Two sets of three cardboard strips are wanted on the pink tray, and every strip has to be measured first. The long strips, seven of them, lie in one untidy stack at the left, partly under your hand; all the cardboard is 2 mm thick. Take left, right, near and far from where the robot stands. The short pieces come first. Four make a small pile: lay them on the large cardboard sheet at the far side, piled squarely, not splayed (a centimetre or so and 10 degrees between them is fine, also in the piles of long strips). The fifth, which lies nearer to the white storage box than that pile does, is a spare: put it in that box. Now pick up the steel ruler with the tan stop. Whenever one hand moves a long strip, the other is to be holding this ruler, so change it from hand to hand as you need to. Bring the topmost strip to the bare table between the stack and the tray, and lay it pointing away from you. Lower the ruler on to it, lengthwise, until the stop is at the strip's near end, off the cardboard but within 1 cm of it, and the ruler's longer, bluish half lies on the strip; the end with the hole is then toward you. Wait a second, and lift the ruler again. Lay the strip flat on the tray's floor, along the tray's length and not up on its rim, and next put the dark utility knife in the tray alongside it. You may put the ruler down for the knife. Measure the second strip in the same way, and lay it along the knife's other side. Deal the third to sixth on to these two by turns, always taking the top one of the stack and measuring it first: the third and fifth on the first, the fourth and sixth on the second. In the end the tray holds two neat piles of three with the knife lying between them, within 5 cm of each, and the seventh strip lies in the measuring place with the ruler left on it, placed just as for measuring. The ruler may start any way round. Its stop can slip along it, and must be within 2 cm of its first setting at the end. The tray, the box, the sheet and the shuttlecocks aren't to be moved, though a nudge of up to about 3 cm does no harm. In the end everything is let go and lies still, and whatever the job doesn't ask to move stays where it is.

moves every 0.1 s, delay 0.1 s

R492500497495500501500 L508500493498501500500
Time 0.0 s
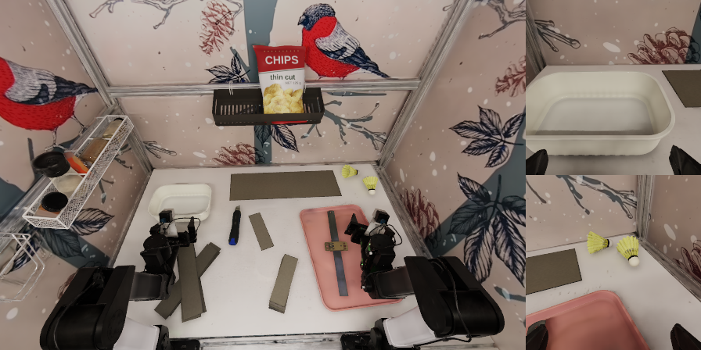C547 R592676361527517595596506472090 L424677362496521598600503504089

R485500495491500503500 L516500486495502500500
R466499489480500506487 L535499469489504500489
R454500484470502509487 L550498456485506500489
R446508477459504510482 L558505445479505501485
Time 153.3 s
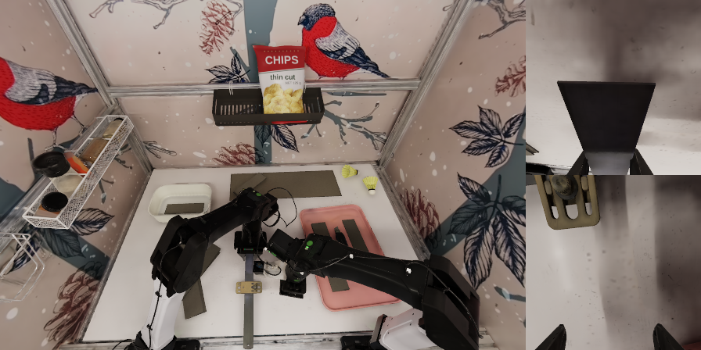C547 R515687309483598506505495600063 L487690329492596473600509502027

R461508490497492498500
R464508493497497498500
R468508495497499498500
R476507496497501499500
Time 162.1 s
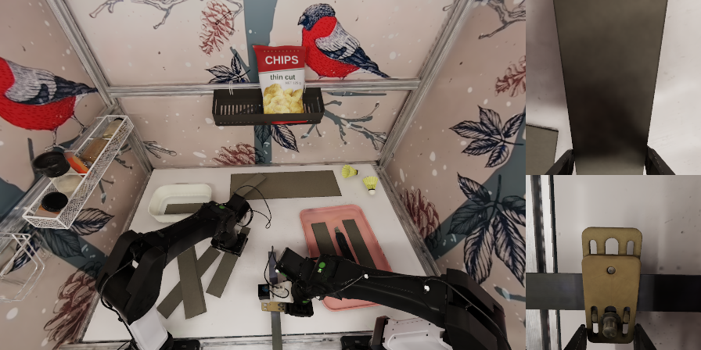C547 R516691294468594491498508600032 L476693340505600506595497469050

L536493522503472503490
L527495517502475504490
L518499512501481505490
L514502510501485505490
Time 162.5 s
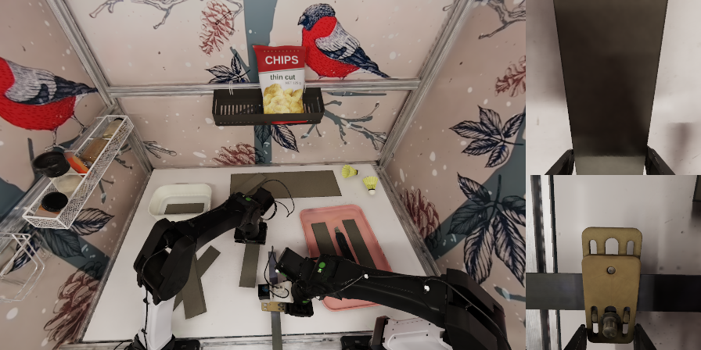C547 R516691294468594491498508600032 L491693347505600508600496491050

L507510507502490505490
L502516505502493505490
L498515505503495504490
L497513505503496504490
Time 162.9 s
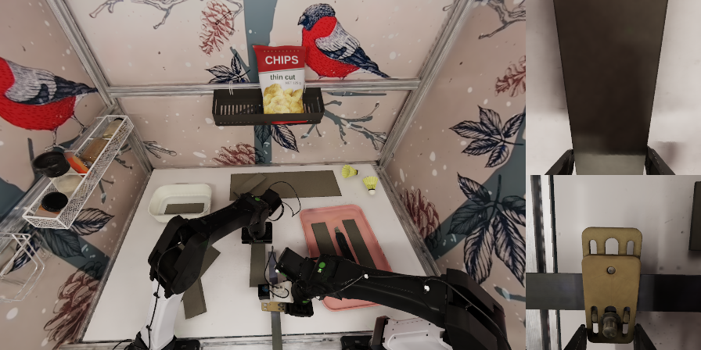C547 R516691294468594491498508600032 L495697348503600506600497499050

L496511504503497504490
L496510505503498504490
L496509505503498504490
L496509504503498504490
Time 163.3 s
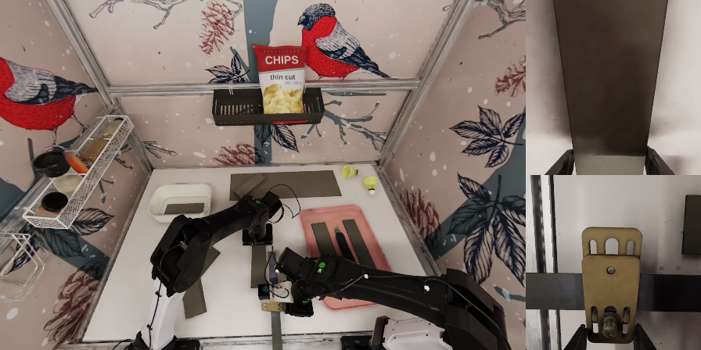C547 R516691294468594491498508600032 L495700348503600507600497500050

L495507504503498504490
L495504503503498504490
L495502503503498504490
L495501503502498504490
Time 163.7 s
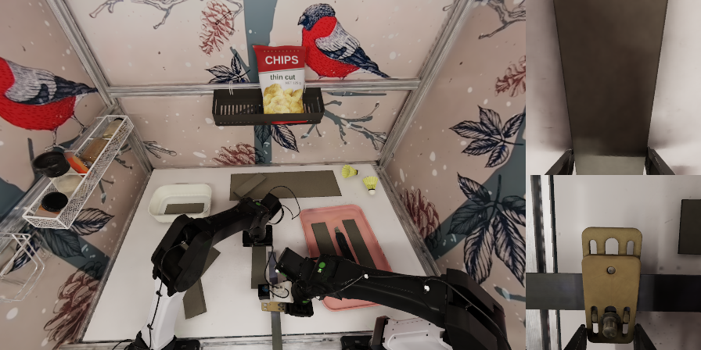C547 R516691294468594491498508600032 L495702348503600507600497500050

L495500503502498505490
L495500503502498505490
L496500503502498504490
L497500503502499503490
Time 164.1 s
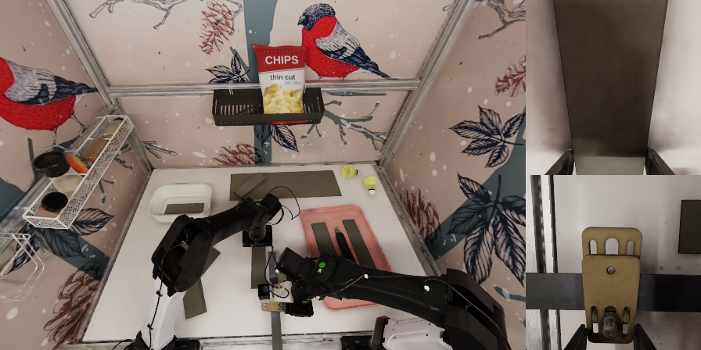C547 R516691294468594491498508600032 L495703348502600508600498501050

L498500503502500502490
L499500503
L499500503
L499500502
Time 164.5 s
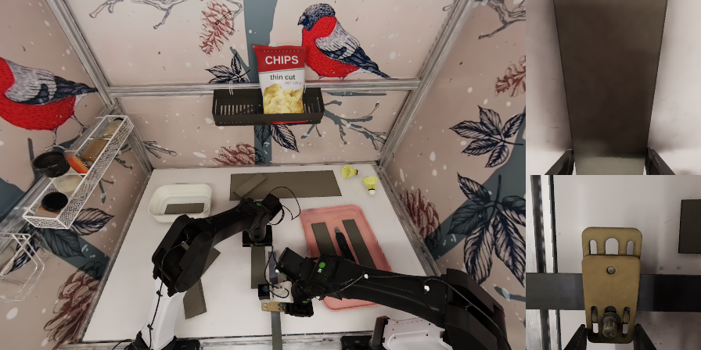C547 R516691294468594491498508600032 L494702348500600508600499502050

L499500502
L499500502
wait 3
L500500501500500501525
L500500501500500500525
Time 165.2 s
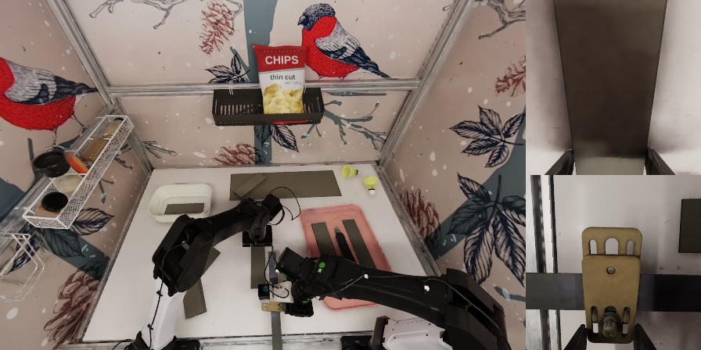C547 R516691294468594491498508600032 L494703349499600509600501502053

L502499500500500499516
L503498498
L503499497
L503499496
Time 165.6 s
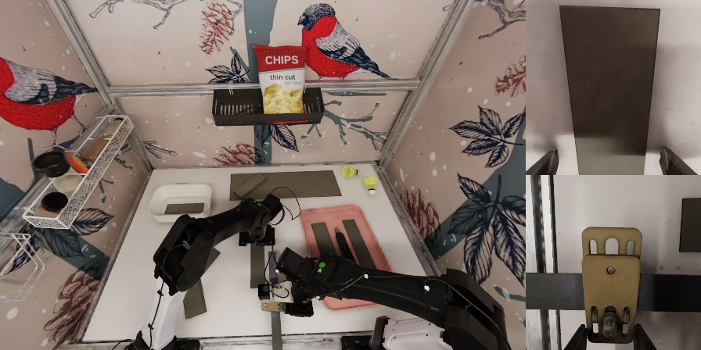C547 R516691294468594491498508600032 L493703350497599511600502502073

R492502506 L503488496
R485504512499500499490 L502478497
R470506523 L502463498499500498509
R457503533501499501490 L502452499500500498509
R459505529502498503490 L501454497500500498506
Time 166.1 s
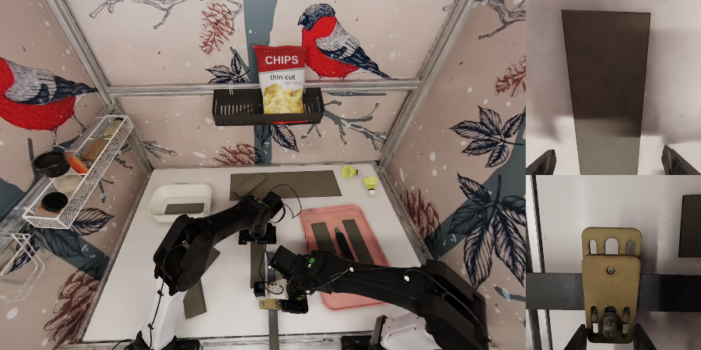C547 R511695299473596489500512599032 L495698350498600510600502502082

R468509522503497504490 L499460495
R482510511502498503490 L497471493
R488508507502498503490 L498479494
R489505507502498504490 L499483495
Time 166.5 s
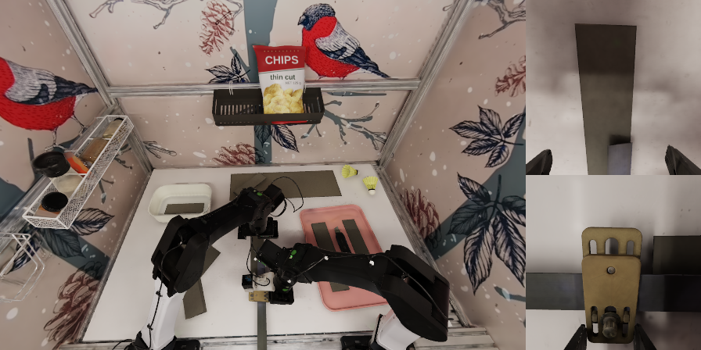C547 R506699303473596489499511599032 L494692350497600509600502502083

R491506506502498503490 L500483497
R493508504 L501483498
R495509502 L502483499501500497500
R496507501 L502484500501500497500
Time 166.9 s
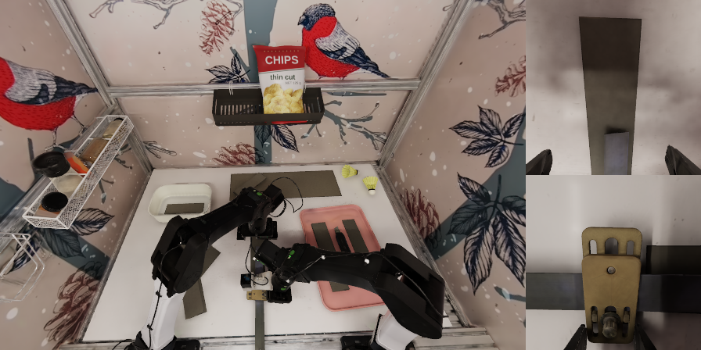C547 R504700304471595490498510600032 L494691349498600508600502502083

R496505501 L502489500
R497504500 L500496499
R497504500
R498504500 L499503499
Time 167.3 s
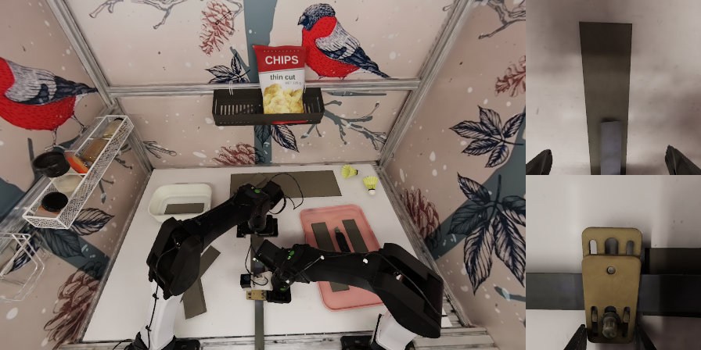C547 R504701304470595491498509600032 L495687349500600510600500502083

R498504500 L499503500
R498504499 L499503500
R499503498 L499503500
R500502498 L500503499
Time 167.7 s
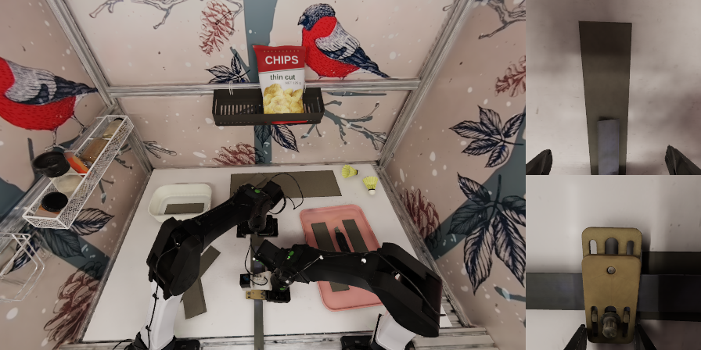C547 R503701305470595492498508600032 L495687349500600509600500502083

R500501497 L500502499
R501501497 L500503499
R501501497 L499503500
R501501497 L499503500
R501501497 L499502500
R501501497 L500502499
R501501497 L500502500
R501501497 L499502500
R501501497 L499502500
R501501497 L500502499
R501501497 L500502499
R500501497 L499502500
R501501497 L499502500
R500501497 L499502500
R500501498 L500502499
R500500498 L500502500
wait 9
